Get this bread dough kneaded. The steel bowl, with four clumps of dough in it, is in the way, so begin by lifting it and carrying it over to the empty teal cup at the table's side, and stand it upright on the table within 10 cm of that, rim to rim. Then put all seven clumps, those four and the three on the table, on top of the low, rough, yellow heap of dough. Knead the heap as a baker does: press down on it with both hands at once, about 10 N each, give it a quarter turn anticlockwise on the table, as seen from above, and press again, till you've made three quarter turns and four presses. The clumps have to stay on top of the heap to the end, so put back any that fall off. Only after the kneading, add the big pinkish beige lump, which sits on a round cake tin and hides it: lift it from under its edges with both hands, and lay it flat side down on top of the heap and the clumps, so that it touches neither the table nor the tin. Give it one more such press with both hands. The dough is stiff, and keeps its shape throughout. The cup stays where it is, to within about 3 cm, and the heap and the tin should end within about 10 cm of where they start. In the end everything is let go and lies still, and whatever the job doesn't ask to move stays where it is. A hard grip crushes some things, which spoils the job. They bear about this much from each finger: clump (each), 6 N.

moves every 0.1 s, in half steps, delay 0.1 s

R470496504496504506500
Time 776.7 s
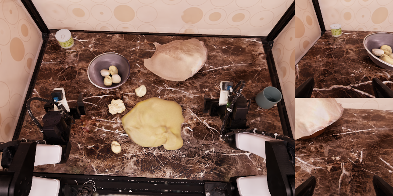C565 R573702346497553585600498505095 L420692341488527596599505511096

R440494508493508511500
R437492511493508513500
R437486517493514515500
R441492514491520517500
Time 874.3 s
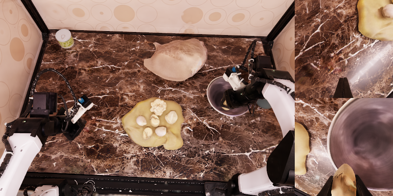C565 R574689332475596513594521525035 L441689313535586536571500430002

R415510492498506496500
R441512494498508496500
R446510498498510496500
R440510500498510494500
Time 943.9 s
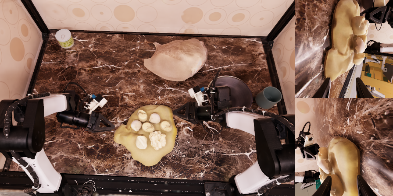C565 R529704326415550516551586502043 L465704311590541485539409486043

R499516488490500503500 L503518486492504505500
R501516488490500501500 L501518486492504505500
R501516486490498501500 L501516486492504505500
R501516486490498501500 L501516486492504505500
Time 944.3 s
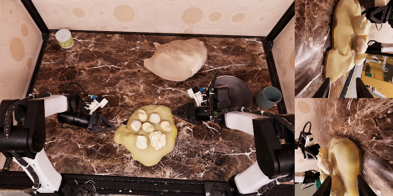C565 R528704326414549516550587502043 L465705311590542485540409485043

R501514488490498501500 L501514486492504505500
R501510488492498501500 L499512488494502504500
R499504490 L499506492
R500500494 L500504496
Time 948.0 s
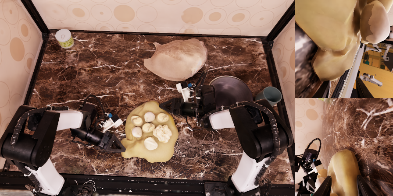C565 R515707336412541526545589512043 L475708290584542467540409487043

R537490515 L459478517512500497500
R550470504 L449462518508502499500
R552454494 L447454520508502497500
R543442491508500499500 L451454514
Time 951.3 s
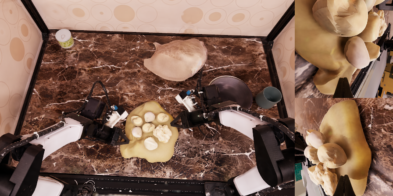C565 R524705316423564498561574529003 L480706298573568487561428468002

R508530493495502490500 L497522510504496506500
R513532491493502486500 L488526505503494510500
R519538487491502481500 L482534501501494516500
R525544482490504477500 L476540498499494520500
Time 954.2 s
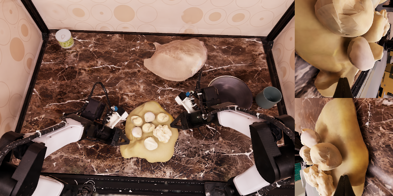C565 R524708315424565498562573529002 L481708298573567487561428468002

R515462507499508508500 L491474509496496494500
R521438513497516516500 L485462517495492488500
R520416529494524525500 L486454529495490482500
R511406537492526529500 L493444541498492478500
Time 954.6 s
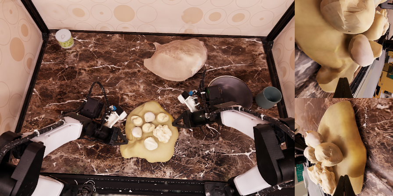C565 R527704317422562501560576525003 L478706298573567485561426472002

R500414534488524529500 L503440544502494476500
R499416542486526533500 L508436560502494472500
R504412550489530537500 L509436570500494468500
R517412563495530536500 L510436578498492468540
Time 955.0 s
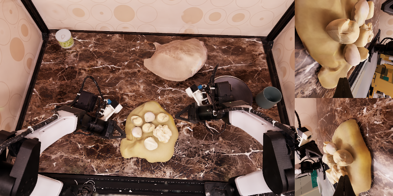C565 R528695322415552509553584512003 L477700304579560487556421476002

R529412570500526534500 L511436575500492466540
R529422564504520530500 L510442561500494470540
R537428566508514524540 L512450557500494472540
R541436567512508521540 L512452557500494474540
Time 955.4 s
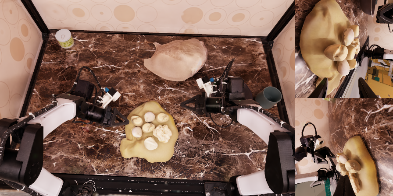C565 R533686331411540521541591502012 L478694314586550489548414480060

R551442573511506517540 L510454561500494474525
R538458551507504514540 L508458552502494478510
R539464543507502512540 L510462553500494478500
R545468543507500512525 L512466557500494478500
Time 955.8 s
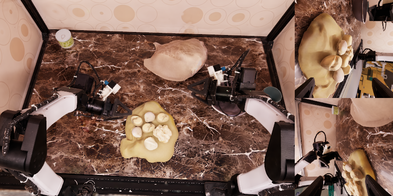C565 R541680341410532528535594504078 L480691321590543490541411483094

R556466556507502512510 L515468569500492478500
R547472545507502510500 L510468559505494480500
R545472539505500510500 L514472557505494482500
R547474541505500512500 L518478561505494484500
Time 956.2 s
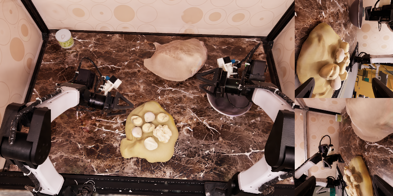C565 R549677350409527532531595506094 L482691327592538491537408487094

R558472552507502514500 L521484569505494484500
R547478537505502510500 L518482559507496485500
R547476537505502512500 L520482559507498485500
R549472543507502512500 L524482558507498485500
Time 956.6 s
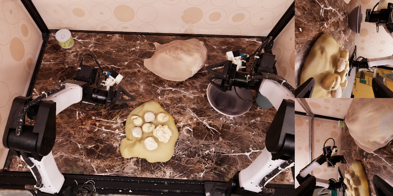C565 R558675358409523535527596507094 L483692334593535493534407490094

R560470554509504513500 L529486564507498483500
R549476539507502512500 L526486550507500485500
R547480541505502514500 L528480552505500486500
R546480549505502514500 L530476558505498484500
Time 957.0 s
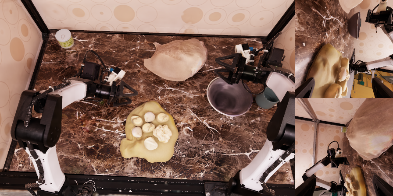C565 R566673365409517538523597510094 L486695340595532494532405492094

R553480562507504516500 L533476564505498484500
R541482547505504514500 L528476550505498486500
R540486555505504512500 L528472552503498484500
R535488570505504512500 L528466556501498482500
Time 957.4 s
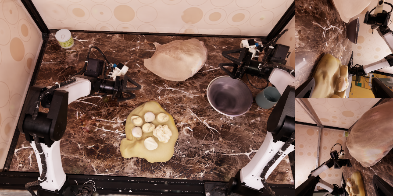C565 R573673373409511541517598511094 L490696347596529496529404495094

R536494586505504512500 L533466566501498482500
R531494566505504510500 L526468550503500484500
R519498567500502506500 L526466548503498484500
R509500574500500502500 L526464548501498482500
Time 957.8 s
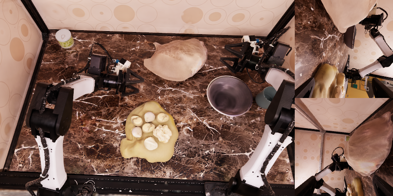C565 R576677383410507543512599509094 L493695354597525497525403500094

R504508586498500500500 L528464558501498482500
R500514562 L524464548503500484500
R486532557488502501500 L519468539505500486500
R480540564484502501500 L516472531505500486500
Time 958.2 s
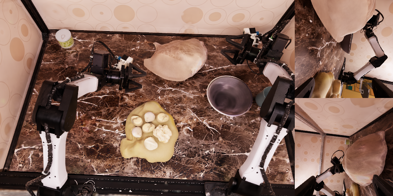C565 R579678394410506543511599510094 L496695361598520499520402506094

R481542576486502499500 L516478529505500486500
R484538561488504499500 L516478525507502487500
R487542545486504501500 L514478521509502489500
R492538533488506501500 L511476519511502489500
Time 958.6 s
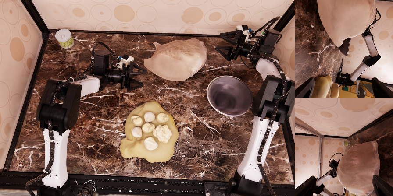C565 R576684403409507541511599506094 L497697363599517500517402510094

R494534532492504499500 L511478517511504491500
R494530529494504498500 L511482515511504491500
R494522527496504498500 L509480513511504491500
R493520519 L509480509512504493500
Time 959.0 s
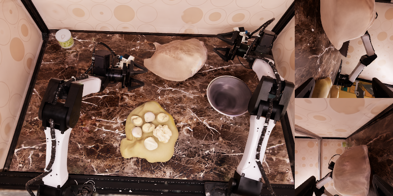C565 R576690407409508542510599502094 L498697365599516500516402511094

R495520514 L509482509514504493500
R497520512 L507484510514504493500
R497518512 L507488510514504493500
R497518512 L507488508514504493500
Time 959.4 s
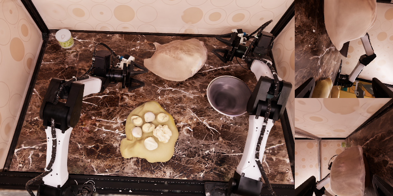C565 R575693407409509542510600500094 L498698365599515500515402511094

R497514512 L507484508514504493500
R497512512 L507478508514504493500
R497508512 L507476508514504493500
R497504512 L507476508514504495500
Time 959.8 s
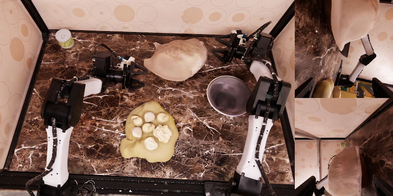C565 R575694407410509542510600500094 L498700365599515500515402511094

R497504512 L507478508512504495500
R497502512 L507478508512504495500
R497502510 L504482506512502495500
R496500506 L504488502508502495500
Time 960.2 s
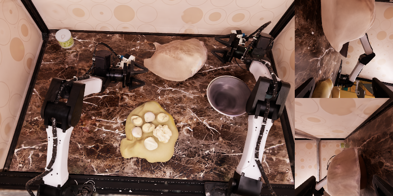C565 R575695408410509542510599500094 L498698366599514500514401508094

R498498504 L502494500
hold
hold
hold
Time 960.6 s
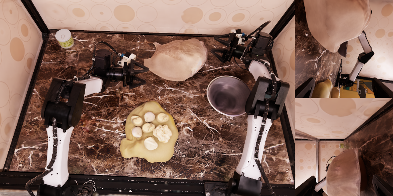C565 R575695409410510543511599501094 L499696366599512499512401505094

hold
L500504500
L500504500
hold
hold
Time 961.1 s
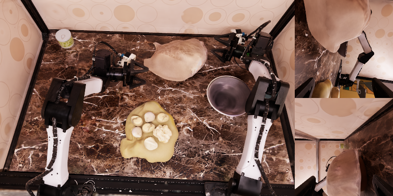C565 R575695409410510543511599501094 L499696366599512499512401505094

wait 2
R490502499 L509502513
R478502498 L518502525
R464502497 L529500542
R452500495 L536496550
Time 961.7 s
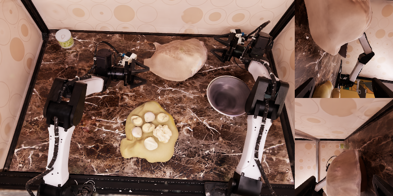C565 R574696409410510543511599501094 L500697368599512499512401505094

R448486498500502500500 L538494555498500502500
R450470502506504500500 L536496558
R456460503508506497500 L532500554496498504500
R460460505508504497500 L527504546494496504500
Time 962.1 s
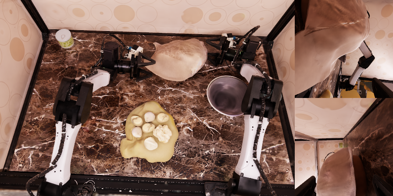C565 R566700408410510542510599498094 L507696376599511497511401502094

R472460504506504498500 L518508533492496505500
R476460504506504498500 L514508527494496504500
R482460501506504500500 L514504527494494502500
R482462501506502500500 L512502527496494502500
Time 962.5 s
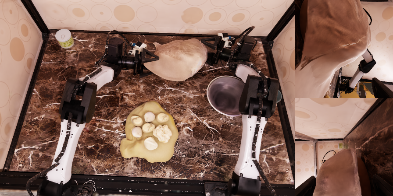C565 R561700408410510543511599498094 L510697381599511496512401504094

R482460499 L512500523498494502500
R482462499 L510498521498496502500
R484462499 L510498523
R486462499506502498500 L512496525
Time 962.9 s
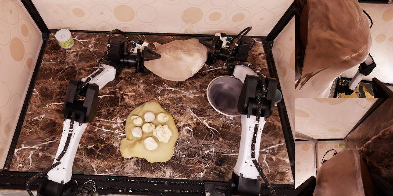C565 R559700409410510543510599498094 L512697383599511496511401504094

R486462499506502498500 L512500521498494502500
R488462499 L507500516496494504500
R490462499 L505500512496494504500
R492462499 L501498512
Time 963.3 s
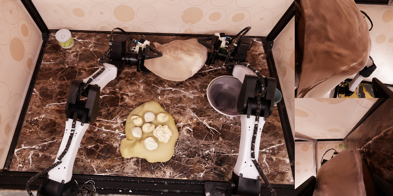C565 R558700409411510544510599498094 L514697385599512496512401505094

R494462498 L499498512
R496462498 L499500510
R496462498 L499498510
R498466500 L499498510
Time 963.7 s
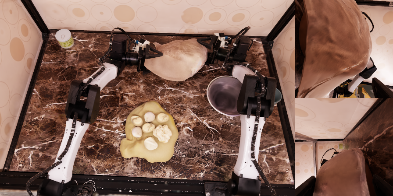C565 R557699408411511544511599498094 L514697385599512497513401506094

R500478500 L499498508
R502494500 L500498504
R502508500
R502510500
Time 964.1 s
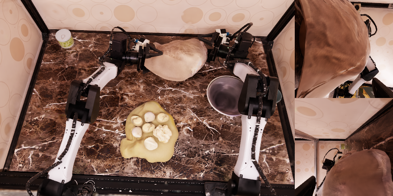C565 R557694409411510544511599501094 L514697387599513498513401506094

R502510500
R502510500
R502508500
R502508500
R502508500
R502508500
R500508500
R500508500
R502508500
R500508500
R500508500
R500508500
R500508500
R500508500
R500508500
R500506500
R500506500
R500504500498500504500 L500496500502502496500
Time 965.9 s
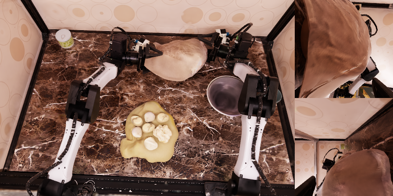C565 R556694409411510544511599501094 L514697386599513498513401506094

R500500500499500508500 L500494500503502492500
R502494500501500510500 L498492500503502490500
R504488498501500512500 L496492496501502490500
R506482496501498512500 L494490496501502490500
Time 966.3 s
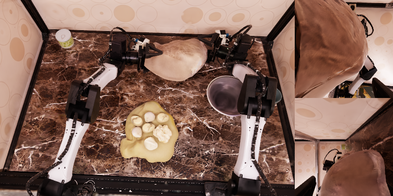C565 R557695409411508545509600500094 L514696387599510499510401503094

R506478496503498512500 L492486497501502488500
R504478494503498512500 L492480499503502488500
R504478494503498512500 L490480499503502488500
R504478494501498510500 L490480499501502490500
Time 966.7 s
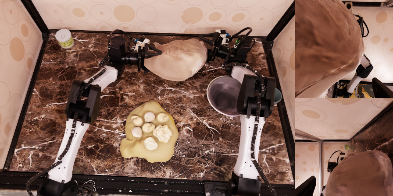C565 R556693409411503545503600500094 L514694386600505498505400502094

R506478494501498508500 L490478499501502492500
R506472494500498506500 L492472499
R504464494 L492466501
R504456494 L494460500
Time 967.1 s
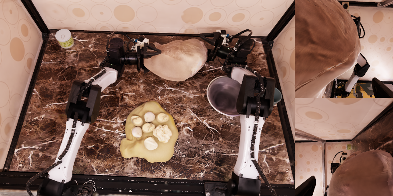C565 R557692409411500545499600499095 L513693386600502498502400503094

R502448494506498502500 L494452502
R502440494508498499500 L494444502
R502430494508496499500 L492436503
R502432494508496499500 L492436505
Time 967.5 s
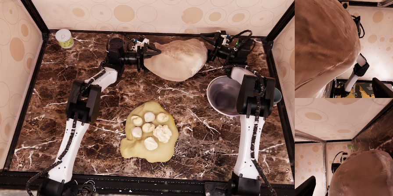C565 R557692409411500545499600497095 L513693386600502498502400504094

R502432494508498499500 L494438502
R504432496510498499500 L494438502506500498500
R504432496510498499500 L494438504506500498500
R504432496510498499500 L494438504506500498500
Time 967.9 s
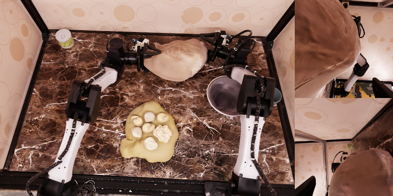C565 R557692409410500545499600496095 L513693385600502498502400504094

R504432496510498499500 L494438504506500498500
R504432496510498499500 L496438502508500497500
R502434498514498499500 L496440502510500497500
R502434500516500499500 L498442502514500495500
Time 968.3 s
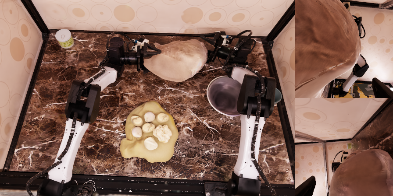C565 R557692408410501544498600493095 L513693385600503498503400508095

R502436502518500497500 L500448502516500495500
R502442502518500497500 L500460502514500495500
R500456502516500497500 L500474502512500497500
R500478502512500497500 L500488502508500497500
